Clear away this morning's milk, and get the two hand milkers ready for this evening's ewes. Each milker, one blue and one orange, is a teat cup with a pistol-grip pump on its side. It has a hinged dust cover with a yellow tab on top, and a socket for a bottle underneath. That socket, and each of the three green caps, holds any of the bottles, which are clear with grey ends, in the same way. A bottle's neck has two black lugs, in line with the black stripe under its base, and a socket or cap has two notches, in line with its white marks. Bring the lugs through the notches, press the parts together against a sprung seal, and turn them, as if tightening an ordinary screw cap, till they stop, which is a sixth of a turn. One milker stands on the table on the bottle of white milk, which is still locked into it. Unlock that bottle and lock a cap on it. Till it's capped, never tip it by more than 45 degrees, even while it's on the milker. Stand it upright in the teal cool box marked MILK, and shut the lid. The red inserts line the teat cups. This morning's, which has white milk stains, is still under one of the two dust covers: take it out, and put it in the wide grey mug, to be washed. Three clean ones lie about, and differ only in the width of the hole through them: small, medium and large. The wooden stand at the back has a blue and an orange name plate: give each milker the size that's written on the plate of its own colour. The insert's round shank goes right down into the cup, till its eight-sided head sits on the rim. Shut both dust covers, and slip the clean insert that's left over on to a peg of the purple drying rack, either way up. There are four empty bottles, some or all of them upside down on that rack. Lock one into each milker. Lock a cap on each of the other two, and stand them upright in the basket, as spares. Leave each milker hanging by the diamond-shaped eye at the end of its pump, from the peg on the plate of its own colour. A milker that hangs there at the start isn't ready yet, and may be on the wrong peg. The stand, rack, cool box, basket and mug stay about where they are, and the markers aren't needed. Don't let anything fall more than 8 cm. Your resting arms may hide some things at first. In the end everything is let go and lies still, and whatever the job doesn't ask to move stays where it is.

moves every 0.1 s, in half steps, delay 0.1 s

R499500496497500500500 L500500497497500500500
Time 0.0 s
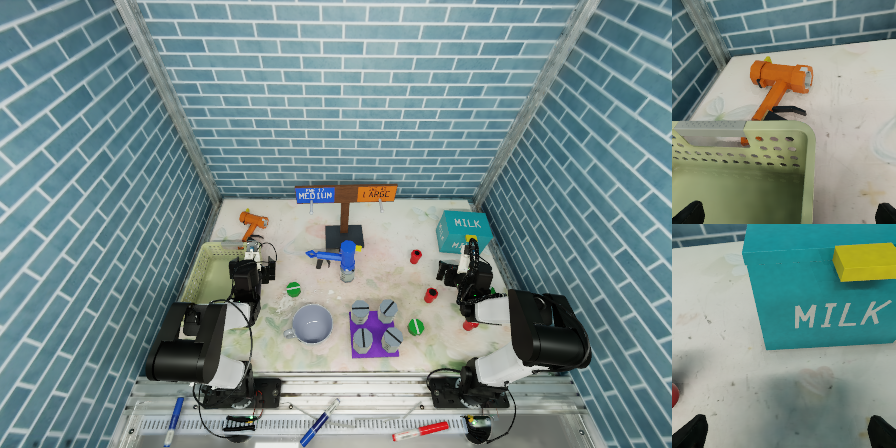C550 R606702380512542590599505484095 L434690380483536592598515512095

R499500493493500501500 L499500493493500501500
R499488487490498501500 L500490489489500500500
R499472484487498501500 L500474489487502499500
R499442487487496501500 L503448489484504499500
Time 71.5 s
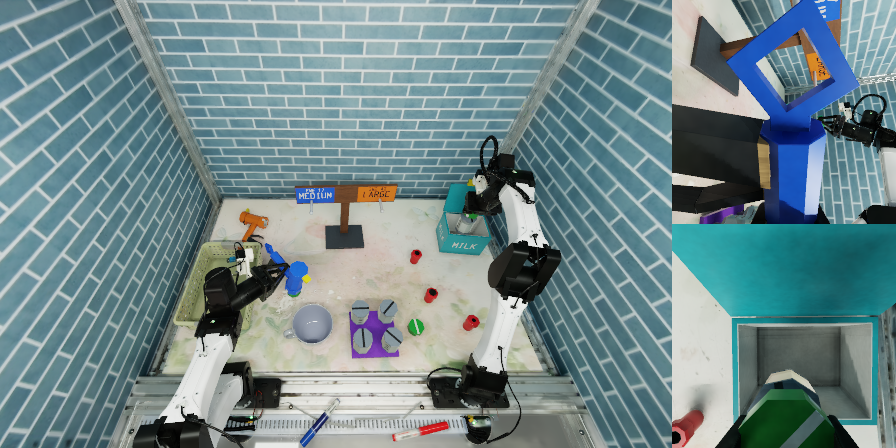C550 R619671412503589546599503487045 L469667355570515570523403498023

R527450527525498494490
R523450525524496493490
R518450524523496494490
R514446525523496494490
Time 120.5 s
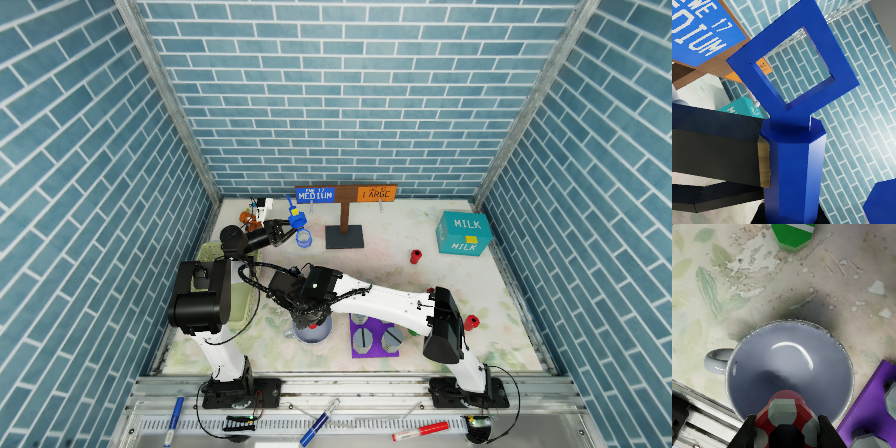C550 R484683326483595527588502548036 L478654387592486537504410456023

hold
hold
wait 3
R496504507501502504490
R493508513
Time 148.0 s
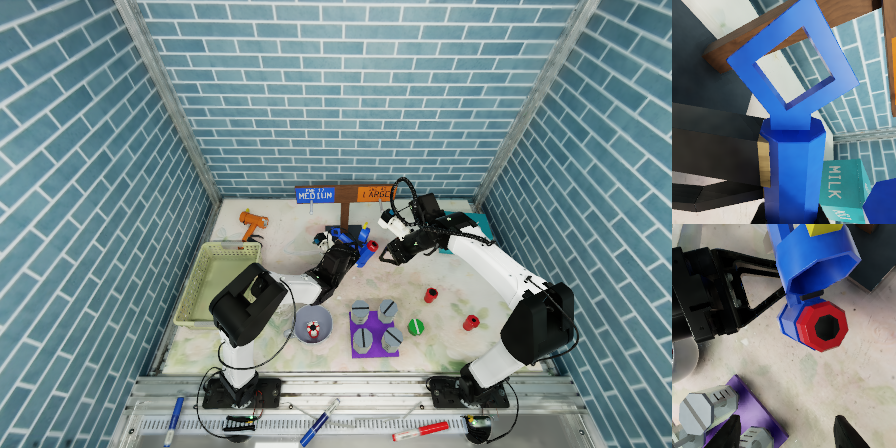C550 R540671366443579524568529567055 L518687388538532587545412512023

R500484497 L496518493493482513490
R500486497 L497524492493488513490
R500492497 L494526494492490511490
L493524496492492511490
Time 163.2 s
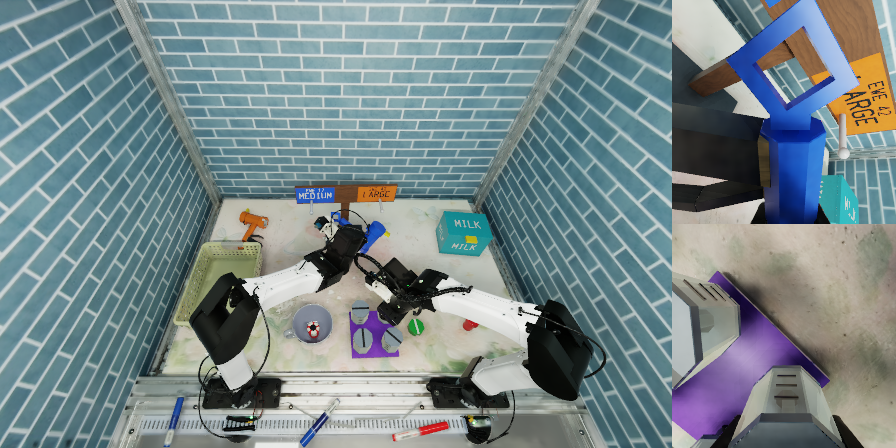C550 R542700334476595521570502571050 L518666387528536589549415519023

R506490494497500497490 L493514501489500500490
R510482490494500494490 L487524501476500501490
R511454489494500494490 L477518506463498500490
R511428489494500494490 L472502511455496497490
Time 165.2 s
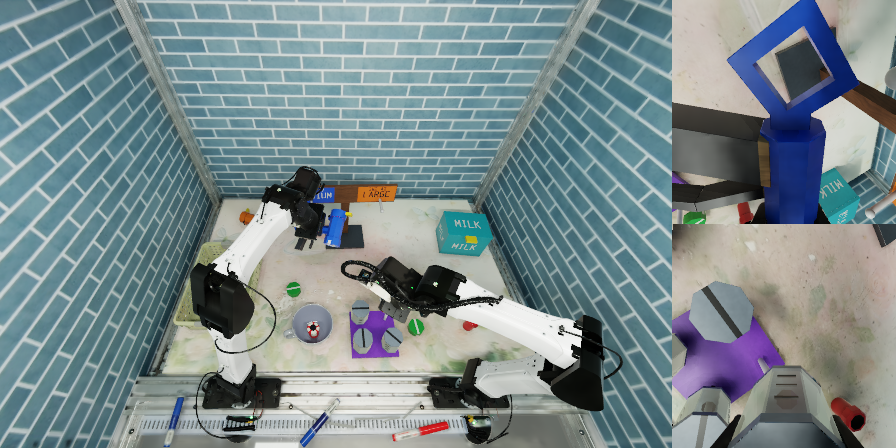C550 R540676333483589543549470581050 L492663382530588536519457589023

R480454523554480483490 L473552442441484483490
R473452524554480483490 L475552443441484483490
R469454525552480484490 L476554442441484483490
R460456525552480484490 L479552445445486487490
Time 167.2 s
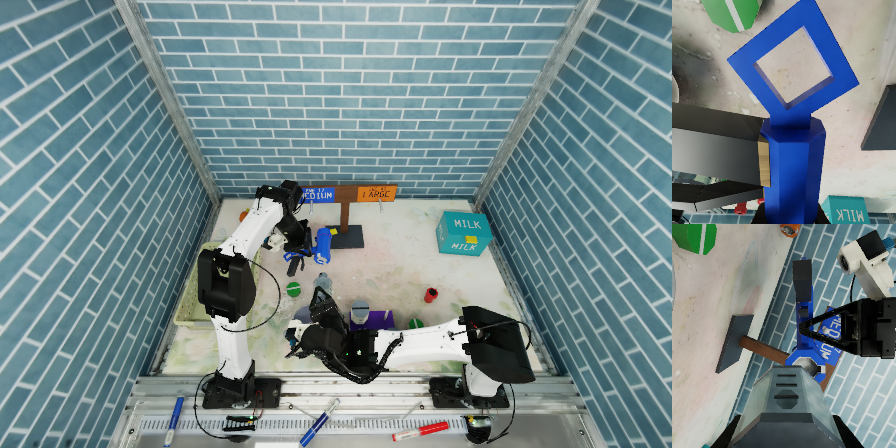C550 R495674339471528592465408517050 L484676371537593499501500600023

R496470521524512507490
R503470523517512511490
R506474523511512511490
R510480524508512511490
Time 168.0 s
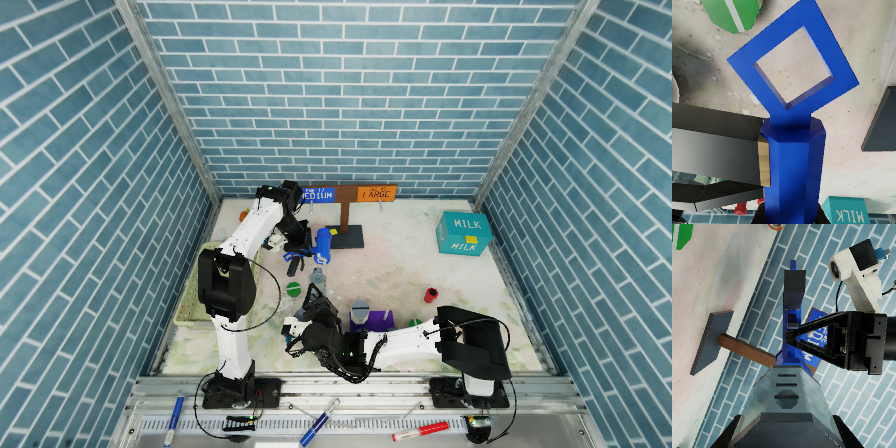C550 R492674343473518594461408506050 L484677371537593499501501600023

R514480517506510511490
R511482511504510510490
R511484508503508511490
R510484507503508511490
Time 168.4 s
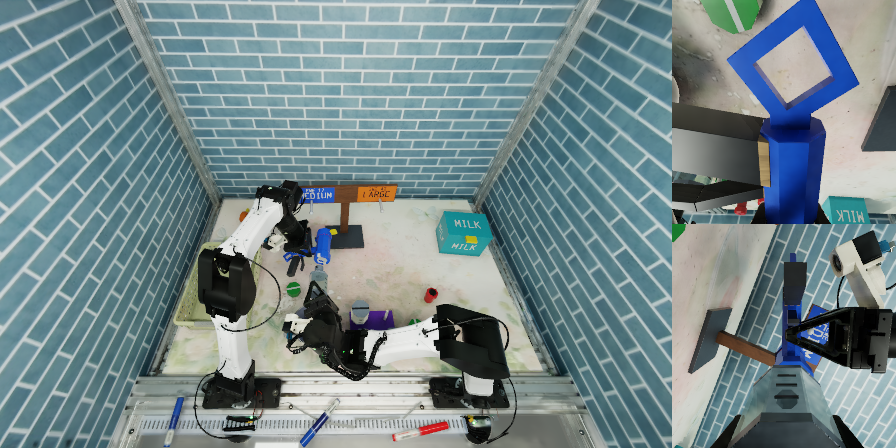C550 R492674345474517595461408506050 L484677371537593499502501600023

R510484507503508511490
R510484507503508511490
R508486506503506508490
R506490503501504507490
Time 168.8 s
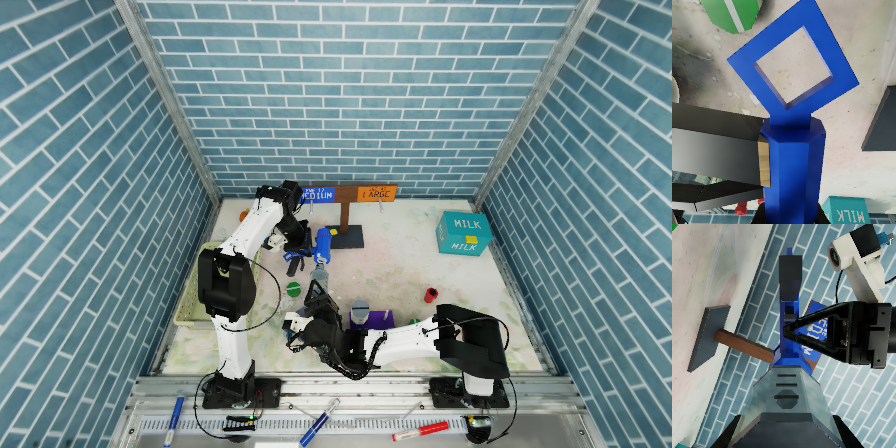C550 R493673346475516596464407506050 L484677371537593499502501600023

R501494501
hold
hold
hold
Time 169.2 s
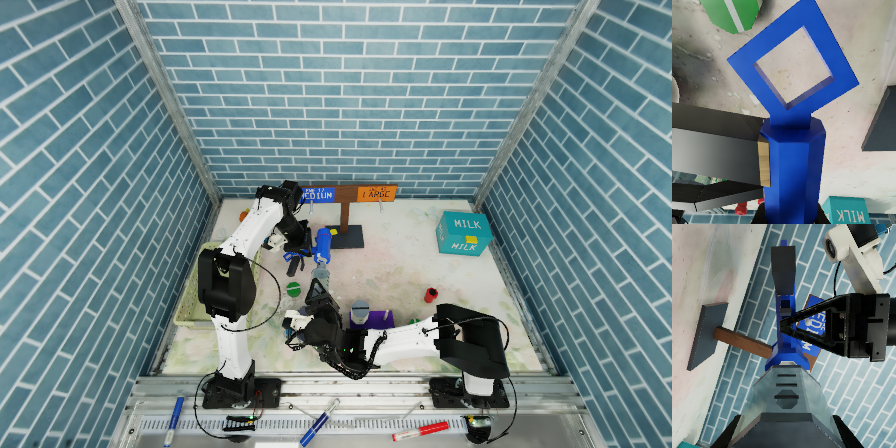C550 R494672346476515596466406506050 L484677371537593499502501600023

R500498503
R500498506500500497490
R500498511
R500500514500498494490
R497500514499498493490
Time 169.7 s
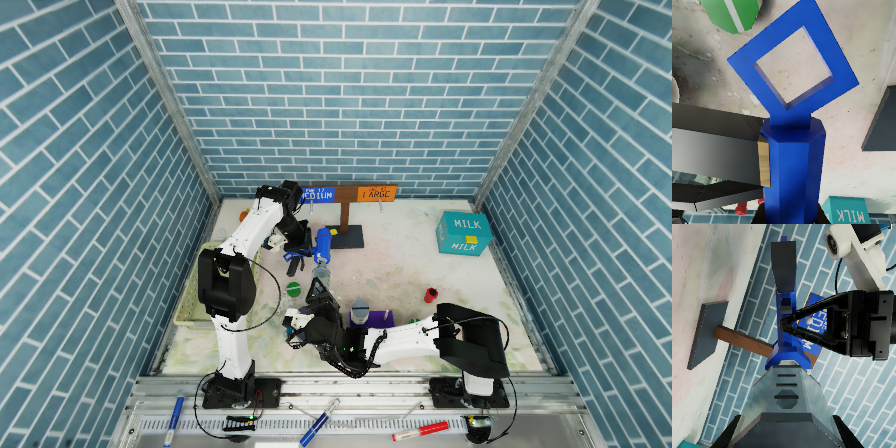C550 R494672347477515596466406507050 L484677371537593499502501600023

R494500511499496493490
R492500506499494493490
R487500501499494493490
R487500499499492493490
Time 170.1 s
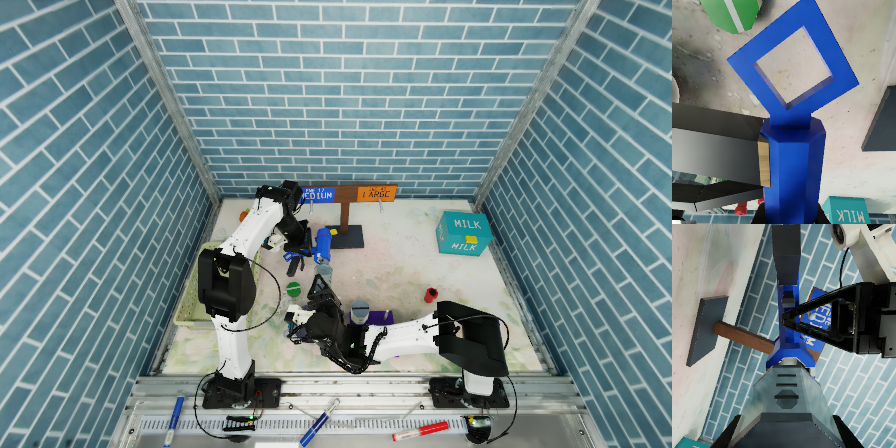C550 R495672349479515597466406507050 L484677371537593499502501600023

R487500499499492493490
R487500499499494493490
R487500499500494494490
R489498500499494496490
R490498499
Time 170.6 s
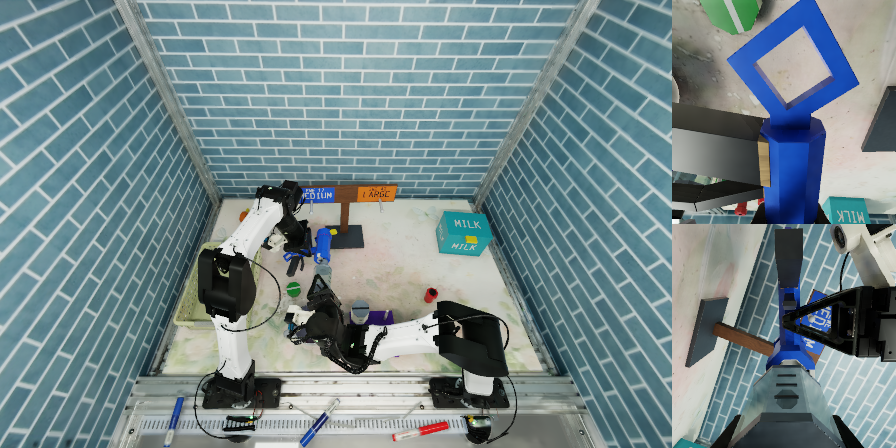C550 R495673349478516596464407507050 L484677371537593499502501600023

R492498500
R496496501
R499496501
hold
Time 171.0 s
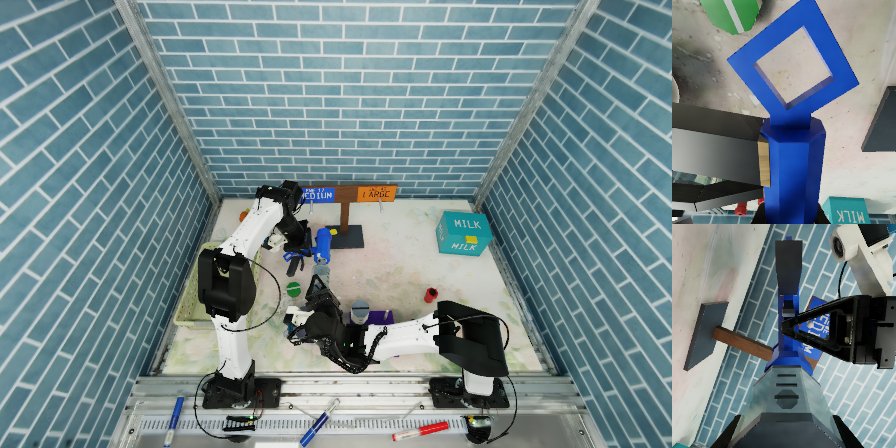C550 R494673349476516596463407507050 L484677371537593499502501600023

hold
R503498506
R503498508
R501498510
R499498510
R499498507
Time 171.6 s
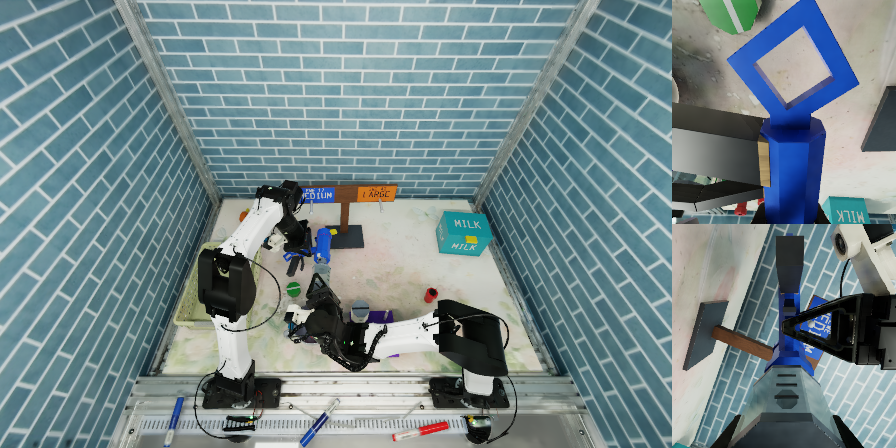C550 R494673350477517596463407507050 L484677371537593499502501600023

R499498504
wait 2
R500500503 L500500497
R500500506 L500500494497500500490
R501500510501502501490 L501500490
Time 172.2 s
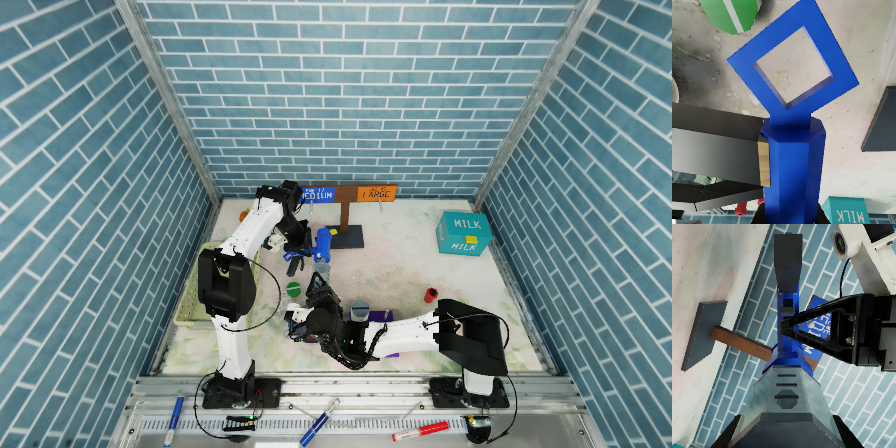C550 R494672351476517596463407507050 L484677371537593499502501600023

R503500514 L504500487494502500490
R504500516 L506500486494504500490
R504500516503504503490 L506500486494504500490
R504496513503506514490 L516496493499504487490
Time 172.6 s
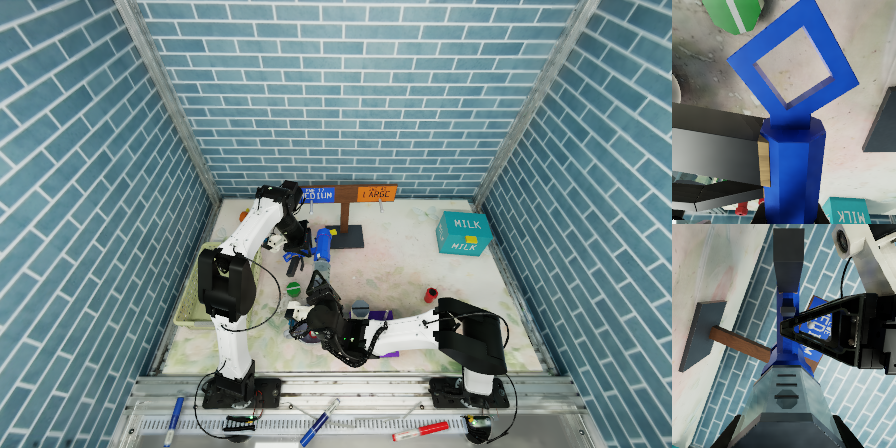C550 R494672352476517596462408507050 L484677371537593498502501600023

R500490511503506525490 L523492497499506476490
R501490510503506540490 L527496496497506460490
R503490506504504552490 L528498492497506449490
R503494503506504559490 L530500490497504443490
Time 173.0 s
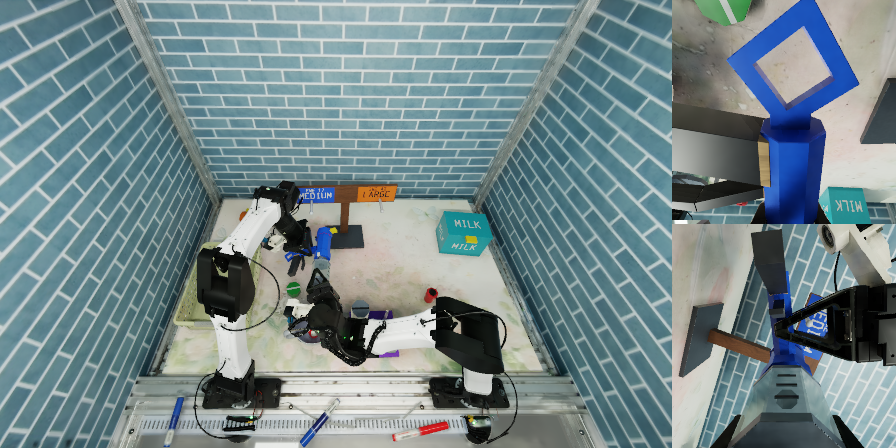C550 R494672353476515596469405507050 L485678372545590498502501600023

R507490501506502565490 L531492492500504441490
R507482499506502571490 L533480496504504439490
R504476496506502574490 L533474499508504438490
R504482496506502562490 L527476499508502449490
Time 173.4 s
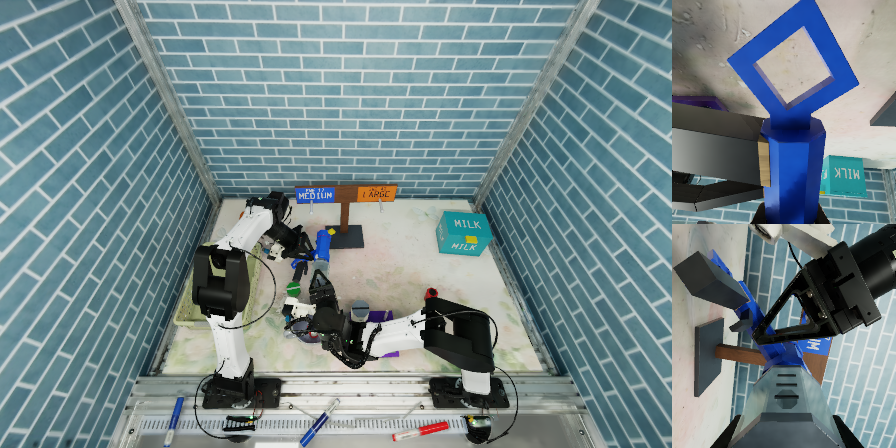C550 R493674353474509596490401506050 L486682371565576495501506600023

R506486494504500549490 L520480497507502462490
R507490493503500540490 L516482496506502472490
R506490492503500534490 L513484496506502477490
R501494490503498525490 L508486497504500484490
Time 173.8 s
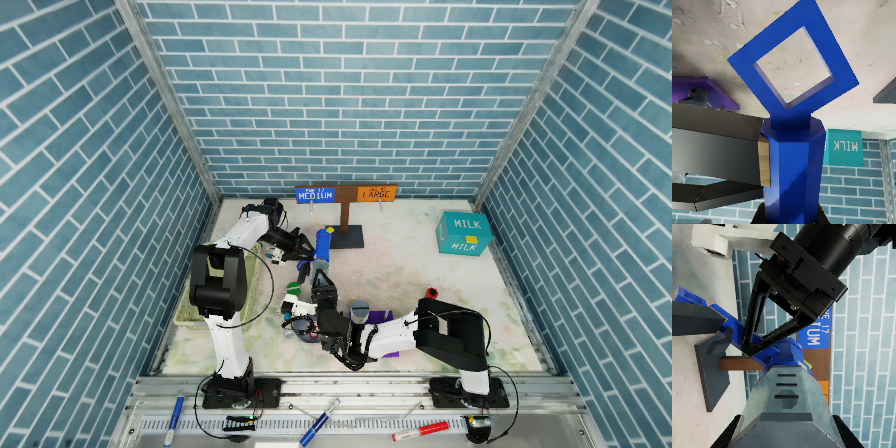C550 R492673354474503596507400505050 L488683372576565496502505600023

R500494486501498521490 L506486500504500487490
R501494484501498518490 L504484501504500490490
R503494486501498516490 L504484499503500492490
R503494486501498516490 L504484499503498492490
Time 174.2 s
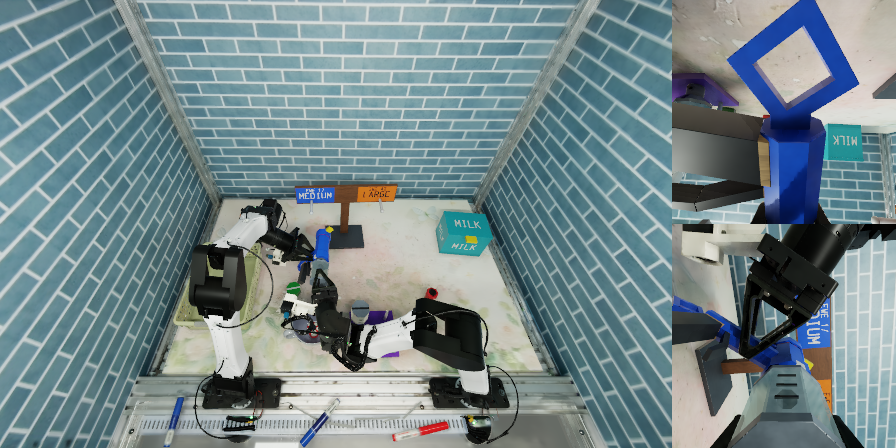C550 R492673354474502596511401505050 L488683372578563496502504600023

R503496486500498514490 L504486499503498492490
R503496486501498513490 L504486499503498492490
R501494487501498513490 L504486499503498494490
R501494487501498513490 L503484500
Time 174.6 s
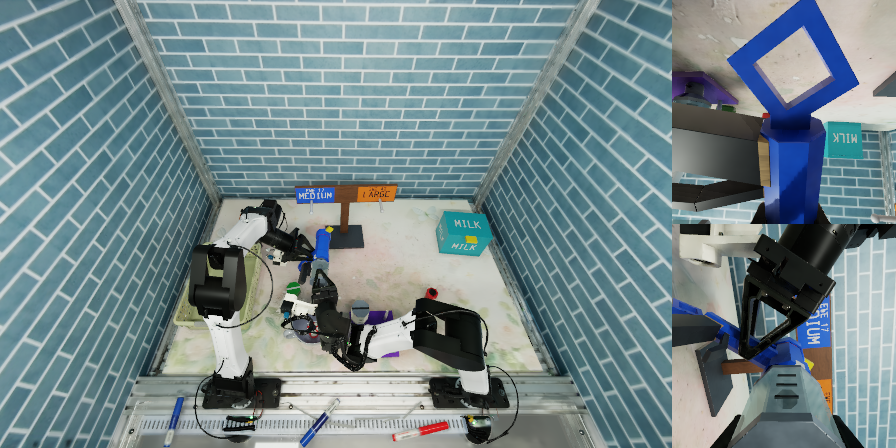C550 R492673354473502596511401505050 L488683372579562496502504600023

R503494489501498513490 L503486500
R501496490500498508490 L503488503
R501500493 L503492503
R501500496 L503490506
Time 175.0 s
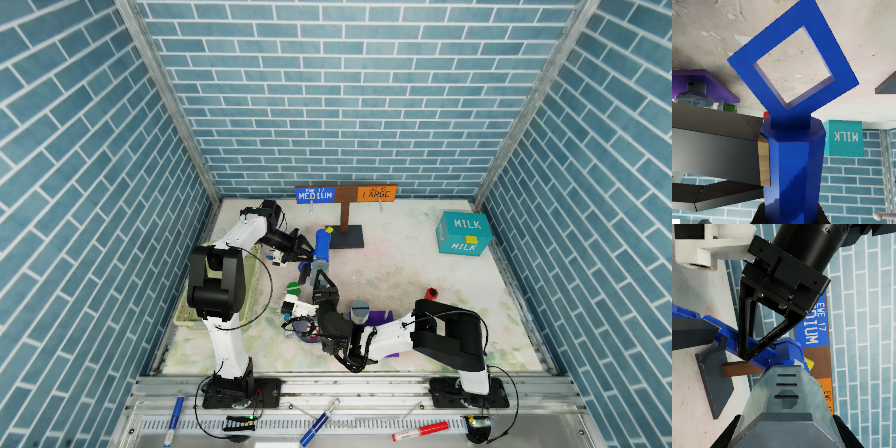C550 R492673353473500596515401504050 L488682371579561496502503600023

R500500494 L503490506
R500498497 L501490507
R500498497 L501490507
L501490507
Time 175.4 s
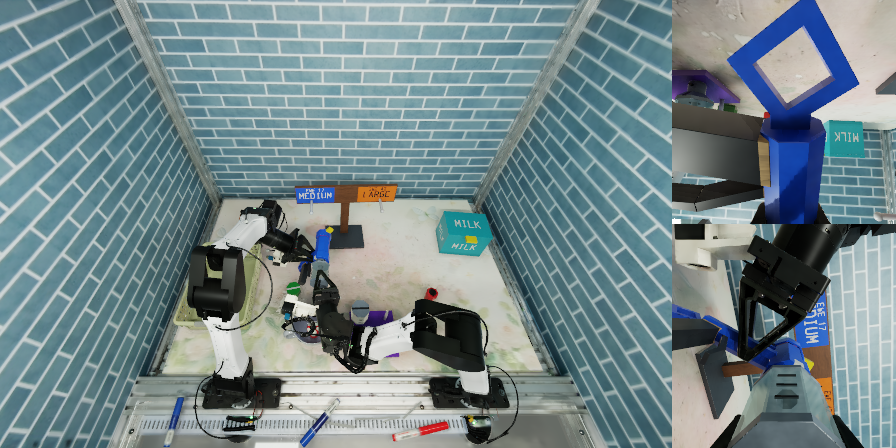C550 R492673353473500596515401504050 L488682371579561496502503600023

R500500500500500503508 L504492504
R503500503500502500500 L504494501501500499490
R503500503500502500523 L504496501
R503502503500502500523 L504498501
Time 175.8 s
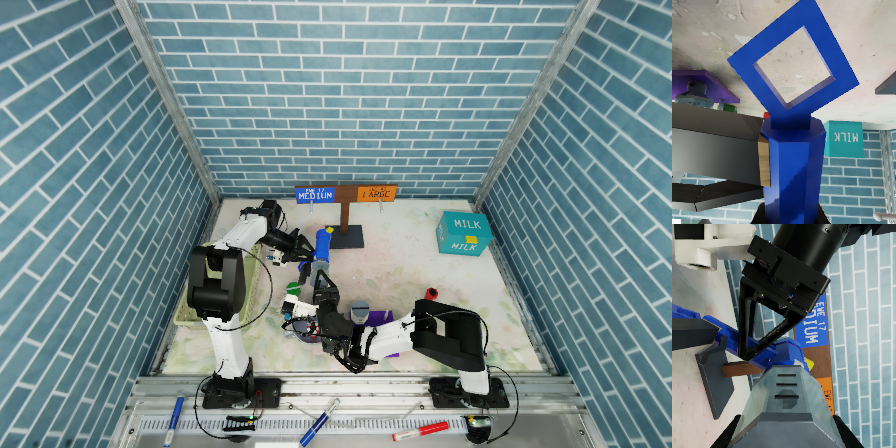C550 R492672352473499596517401504054 L488682371579562497502503600023

R504506501499502496514 L503498497
R508510506499504490500 L504498490
R514512494499506487500 L504500484496504499490
R518510482499506487500 L504500484496506499490
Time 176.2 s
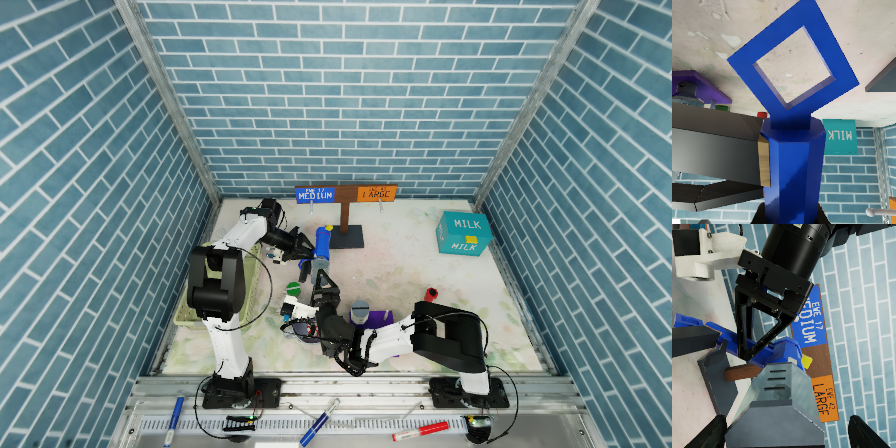C550 R492672350472498596522403504072 L488682373579561499500501600023

R518506462497498489500 L501500484499506501490
R521500450497492492500 L500500486503508506490
R540488455494480494500 L499492487514510511490
R555486462493472493500 L497484489525512517490
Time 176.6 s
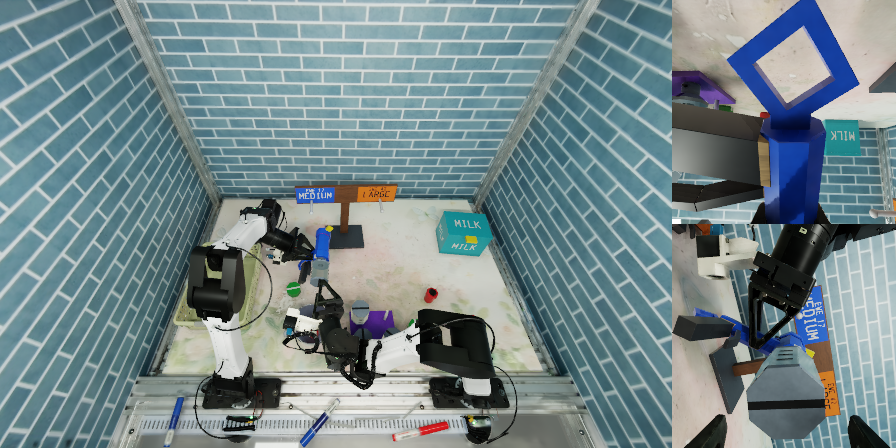C550 R494672342469499595522403506072 L488682372579562498501501600023

R574492483489472492500 L493478490533512521490
R575502499486474489500 L494480489534512523490
R572520507484476484500 L493490487530510524490
R574538517480482480500 L492498492530510527490
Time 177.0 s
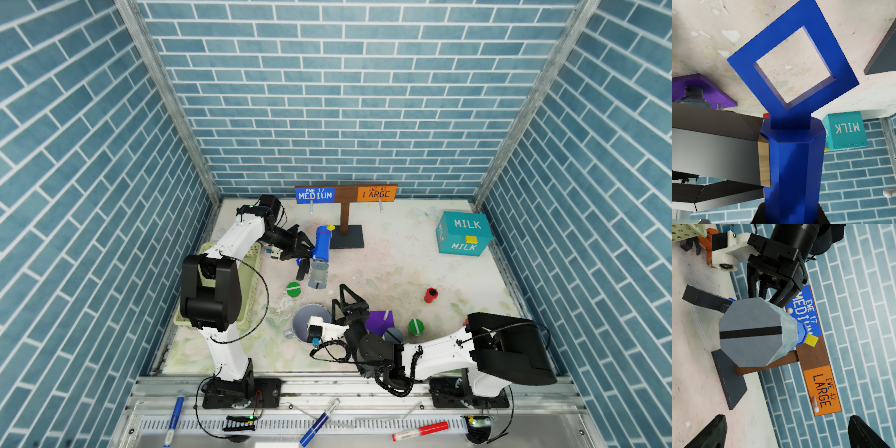C550 R507667336457500590528405514072 L488676370576565503506488599023

R576550520477486477500 L489500497531510525490
R575556521475488477500 L489498500534510525490
R578558527475494477500 L489498503535508527490
R578560533472500477500 L489498506537508525490
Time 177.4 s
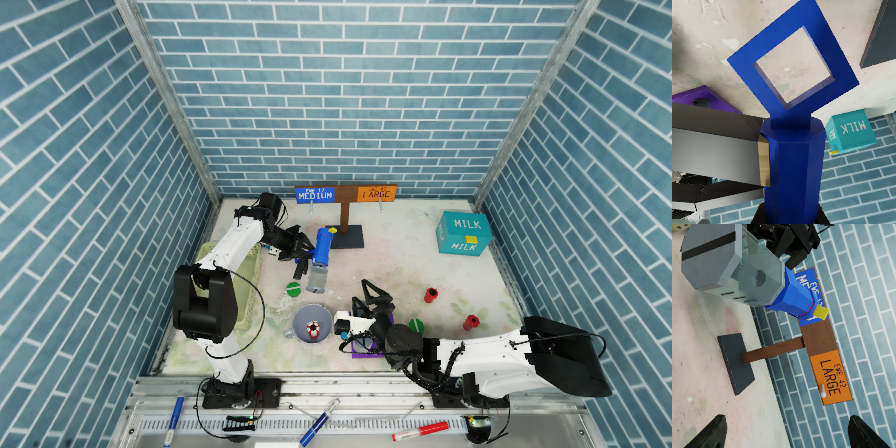C550 R520667339452506588530407523072 L487673367571570508512476596023

R578560535470502476500 L489496508538508527490
R579554540470508476500 L489496514538508527490
R582552542470512476500 L487496516538508527490
R579548542469514475500 L487496518540508525490
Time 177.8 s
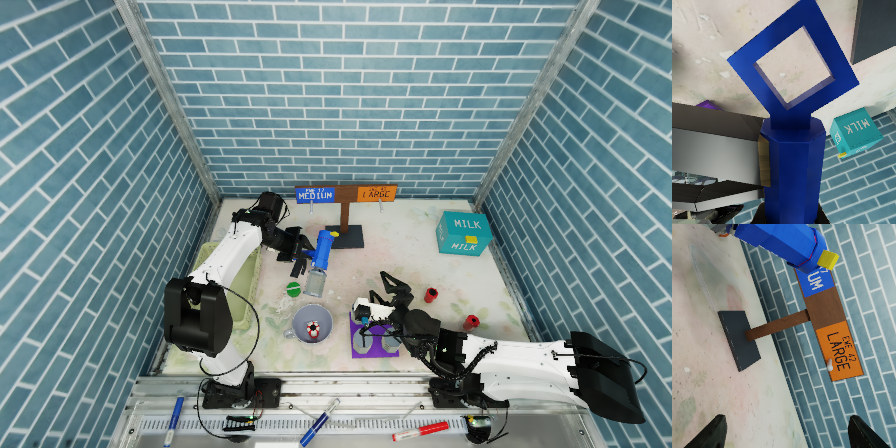C550 R533668345456514589533411531072 L487670365566574515519464591023

R576540545470518476500 L487498521541506527490
R574522548470520479500 L487496524542506528490
R568506548475520483500 L487494527544506527490
R569500552476520484500 L486494531544506527490
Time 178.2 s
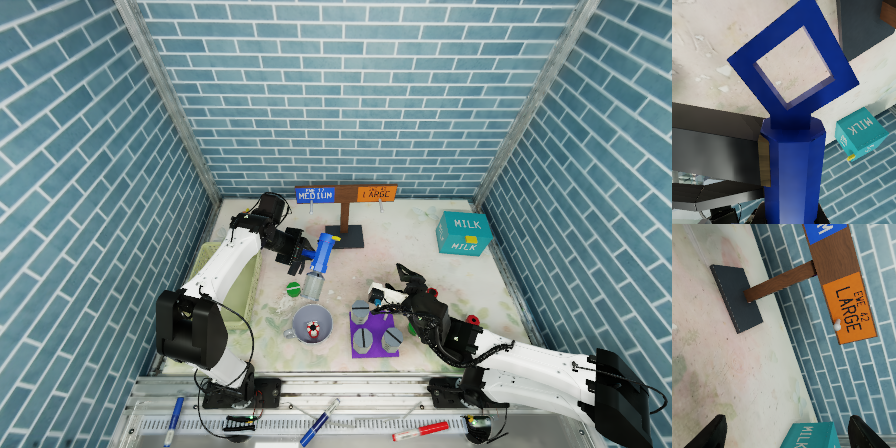C550 R545670352468525591535413536072 L486669364561576522527454585023

R569502552477522483500 L486494534545504525490
R569502552477522483500 L487492538545504525490
R566504555479520482500 L487488541551504528490
R569508558479522482500 L489484545555504530490
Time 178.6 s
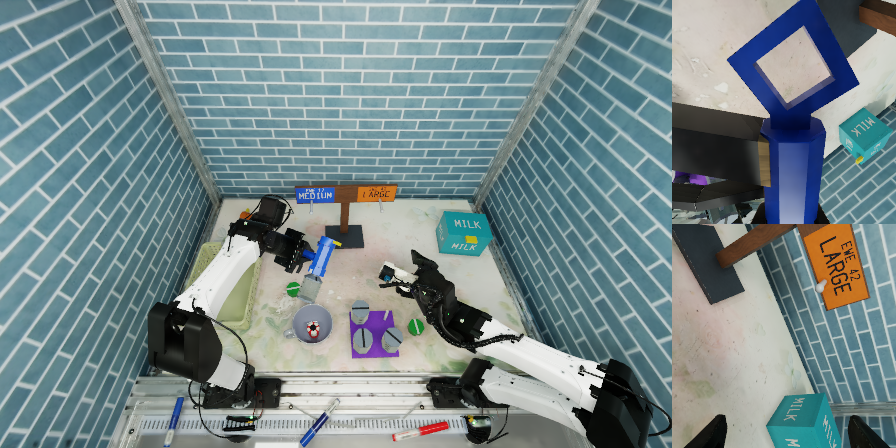C550 R556667361482531593540416536072 L485668364556577530534445577023

R551512542480514483500 L489486545548502525490
R535512530483508483500 L489482551552502527490
R525512520486504486500 L487480558557502528490
R520512514487502487500 L489480562562502534490
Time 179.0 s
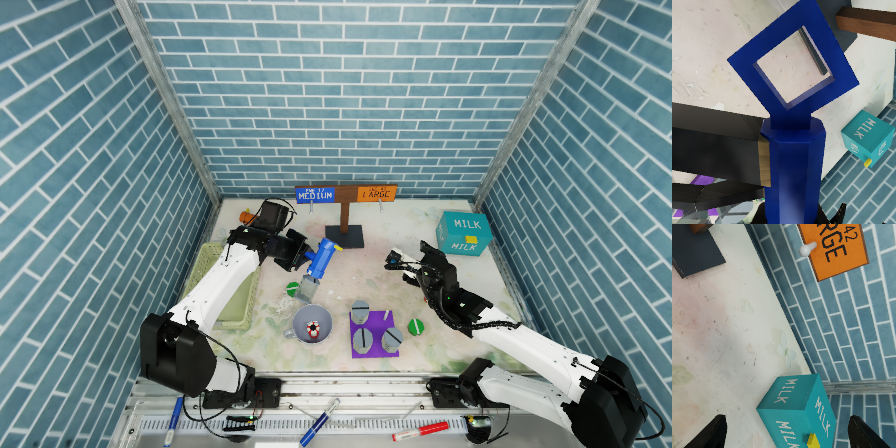C550 R563666368492535593542416535072 L485667364551577539543438566023

R518510510489500486500 L492476565565502534490
R511508506490498487500 L492472571569500535490
R511508506490498487500 L492470576571498534490
R510508504490498487500 L493466581574496534490
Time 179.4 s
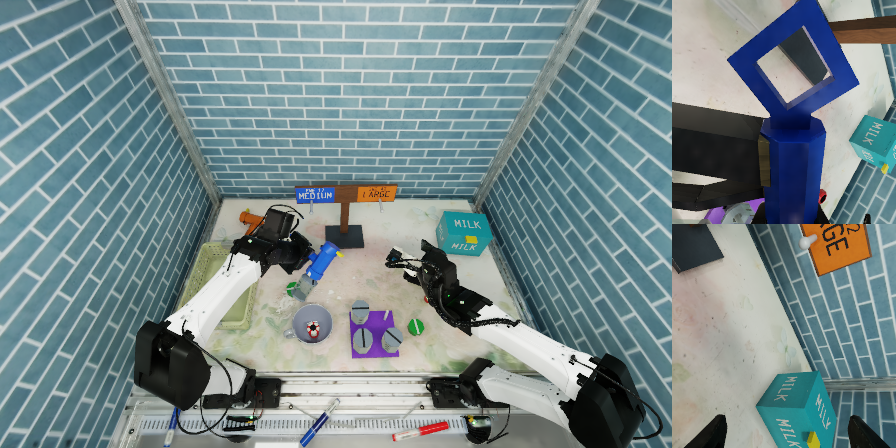C550 R564667369494536593542417535072 L485668366544574550554433551023

R510508504490498487500 L494462585575496533490
R508508503490498487500 L497458588576494534490
R506510500493498490500 L499454589578492533490
R504510499493498493500 L500452591578490533490
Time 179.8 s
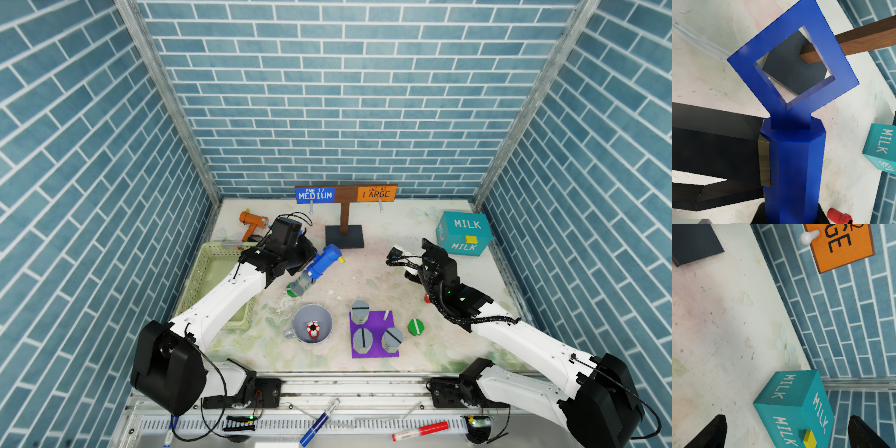C550 R565667370495539592539416538072 L486671370538568562566433533023

R503506497 L499452592579488531490
L499454592579486531490
L501460592576484531490
L501464589575480533490
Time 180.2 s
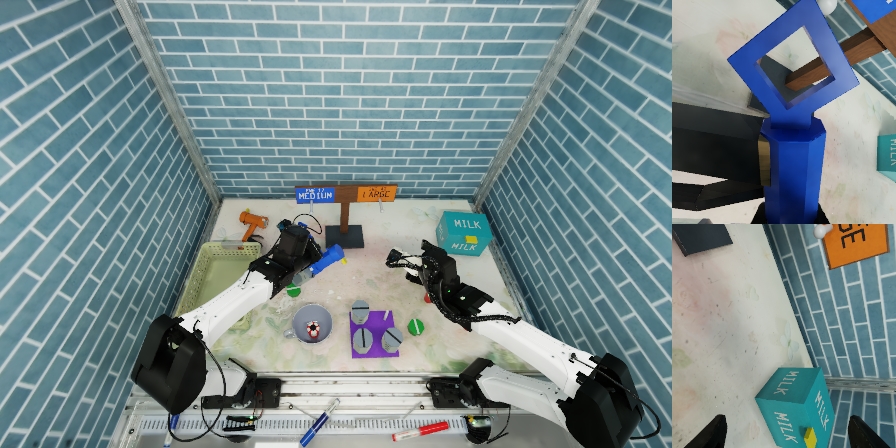C550 R566668369495542591536416540072 L487673376532557575576437515023

R499496501 L500462588576478531490
R499496501 L496458583578474530490
L493454581578472527490
L487452578576468525490
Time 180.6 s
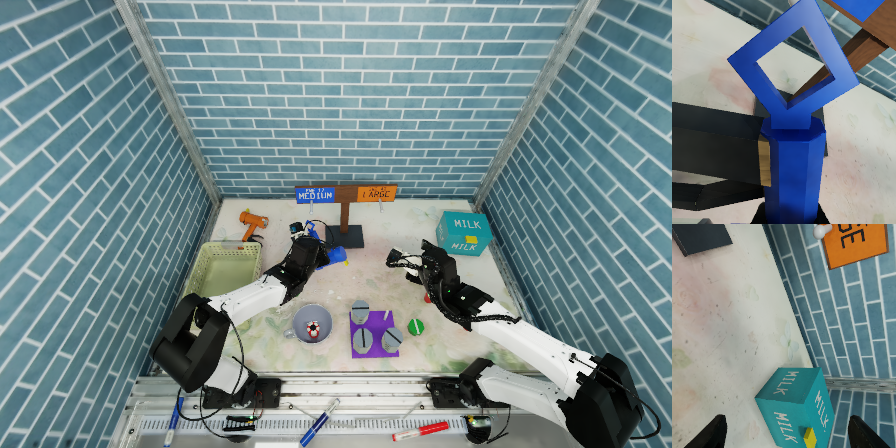C550 R566668369495542591537416540072 L490679383525546585586449503023

L484448572578466524490
L479454566574462520490
L476460561569462518490
L473448547559466508490
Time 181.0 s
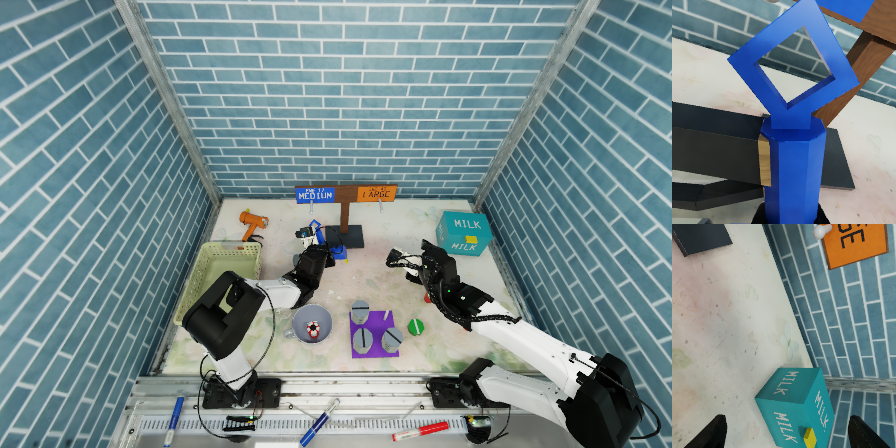C550 R566668369495542591537416540072 L492685391516531594593463496023

L469446540551468503490
L469440537544470499490
L470450535538472496490
L472458534533474496490
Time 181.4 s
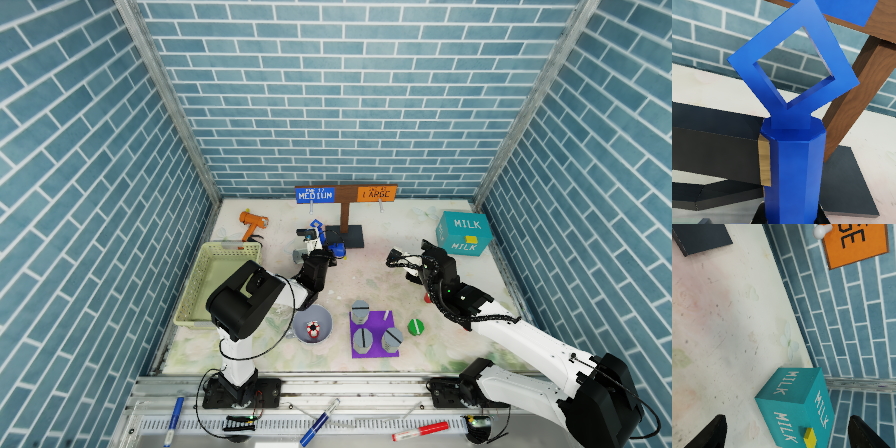C550 R566668369495542591536416540072 L492687394511521597595469496023

L476452535531476494490
L476442538531476494490
L475438540531476492490
L473442538530476493490
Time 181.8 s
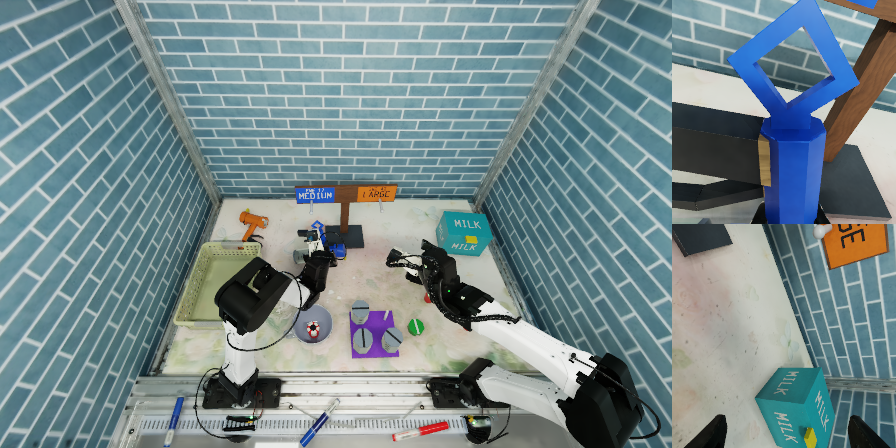C550 R566668369495542591537416540072 L492690396510520597596471496023

L472446537527476493490
L473448535527476493490
L475446531527478493490
L475448525525478494490
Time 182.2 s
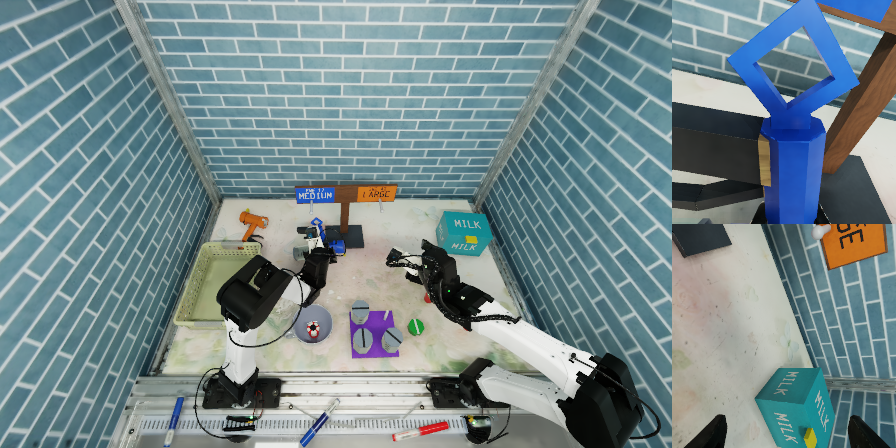C550 R566668369495541591537416540072 L491689399508519598596471497023

L476452521525478494490
L476452521525480494490
L476450521525480494490
L476448521525480494490
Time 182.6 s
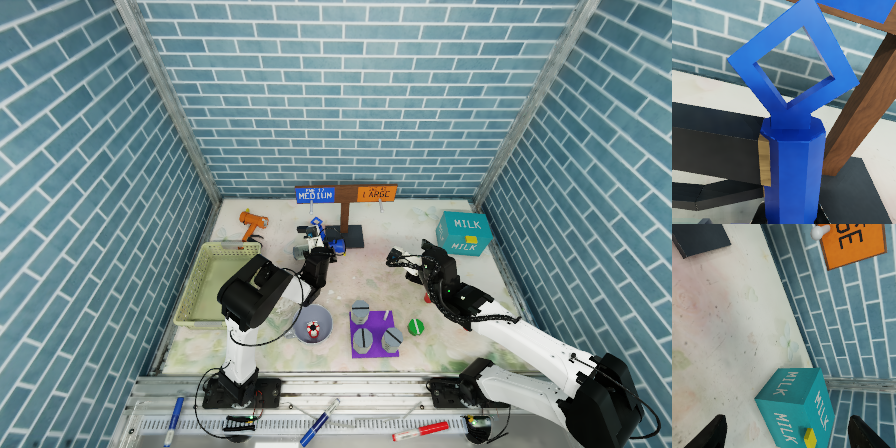C550 R566668369495541591537416540072 L491689400508519598596471498023

L477448517524480493490
L479450513523482492490
L482456507520484492490
L487466504517490492490
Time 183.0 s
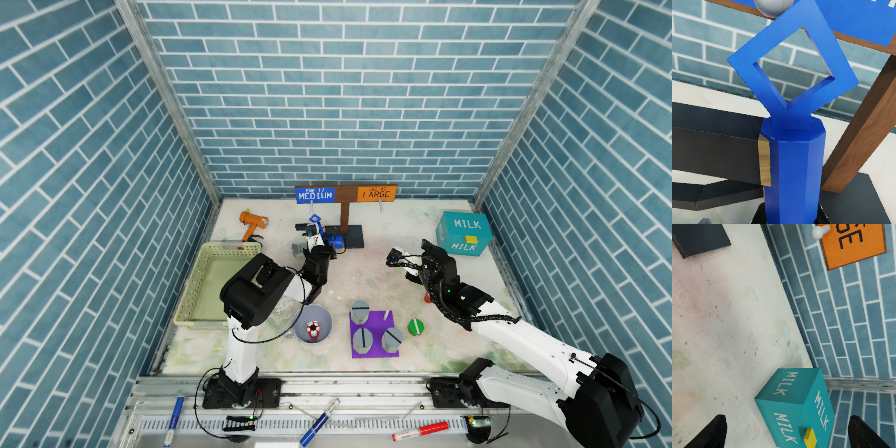C550 R566668369495541591537416540072 L490686401503514599596472501023

L492474503513494493490
L497480500508498494490
L500490500
hold
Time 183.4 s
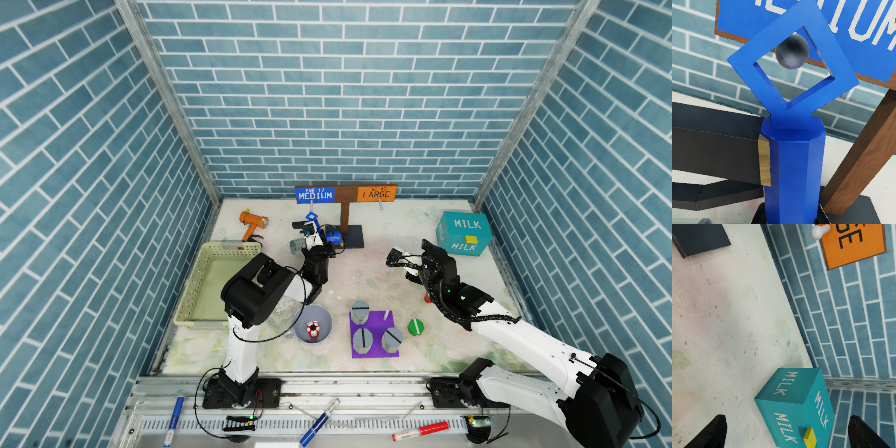C550 R566668369495541591537416540072 L488683402499507600595469503023

hold
L504504499
L504504499
L503504500
L503504500
L503504500
L501504499
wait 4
L500502500
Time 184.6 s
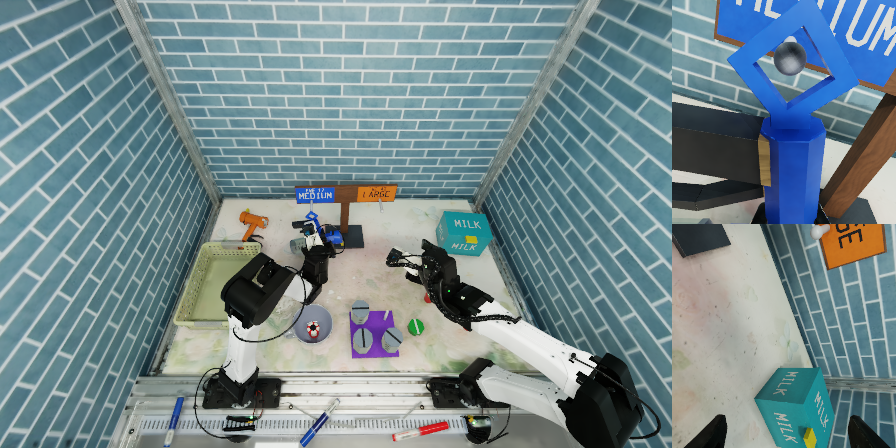C550 R566668369495541591537416540072 L488682402499507600595468503023

L500502503
L499500507
L497498511
L499496513
L500494514
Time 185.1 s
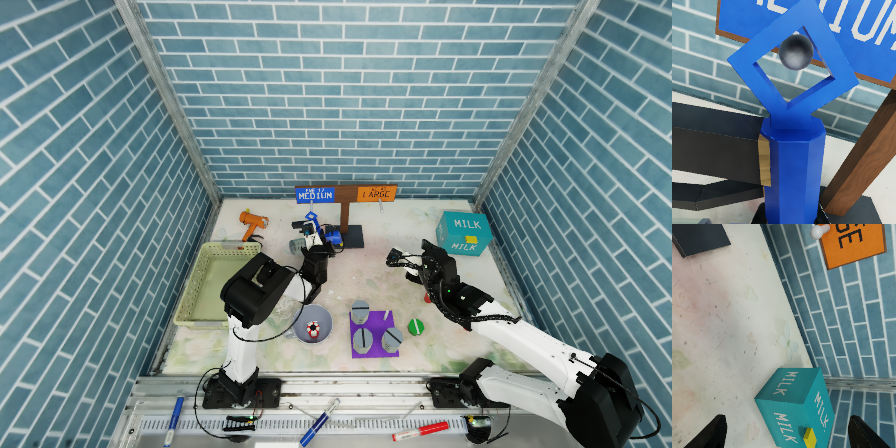C550 R566668369495541591537416540072 L488683402499508600595469503023

L504494513
L504498513
L504500513
L504502513
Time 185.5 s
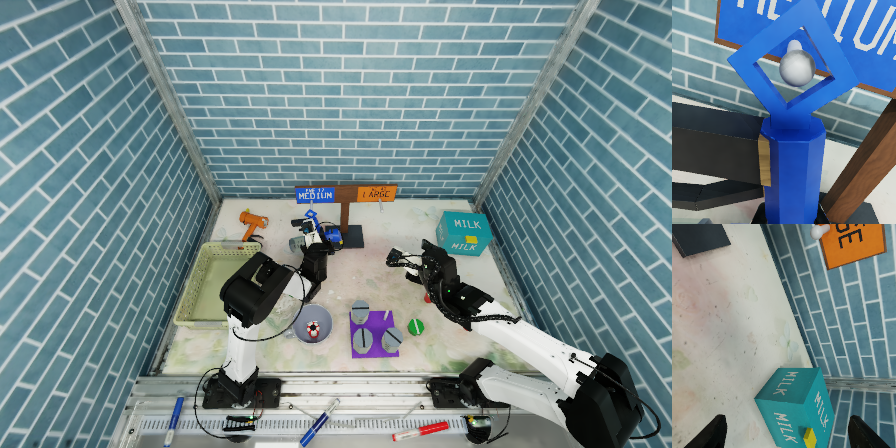C550 R566668369495541591537416540072 L487682404499507600595468503023

L503504511
L503504511
L503504508
L504504507
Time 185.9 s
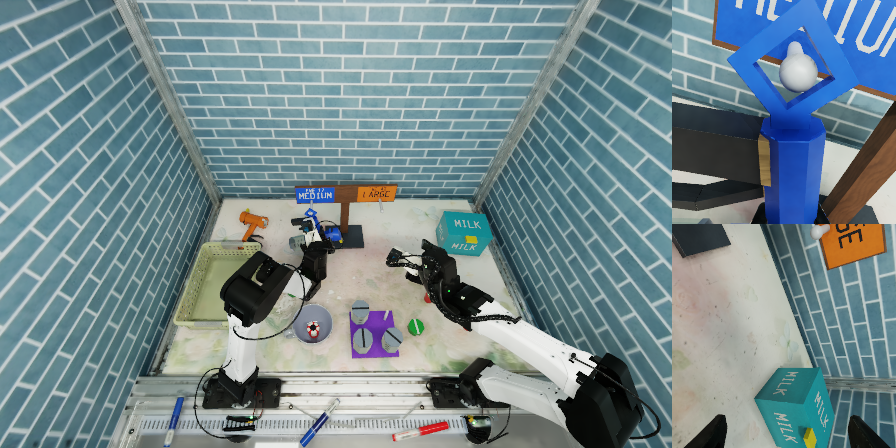C550 R566668369495541591537416540072 L487682405499507600595468503023

L504502504
L504502504
L504502504
L503500503
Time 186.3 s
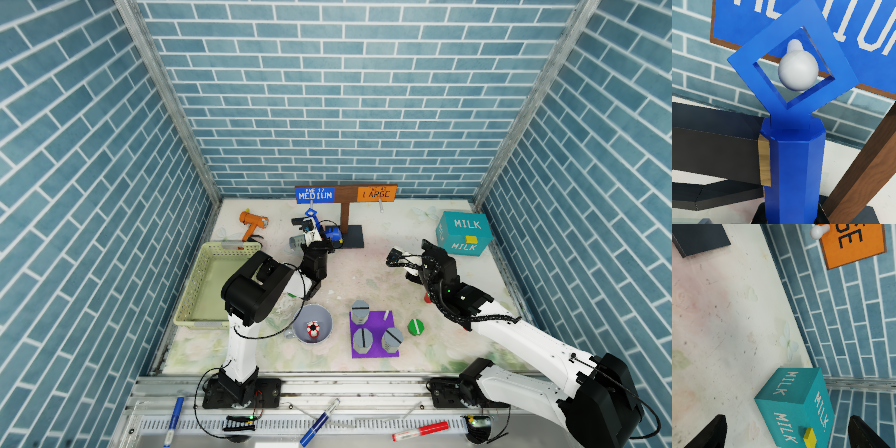C550 R566668369495541591537416540072 L487682405499508600595468503023

hold
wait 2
L500500503501500501490
L500500506
L500500511
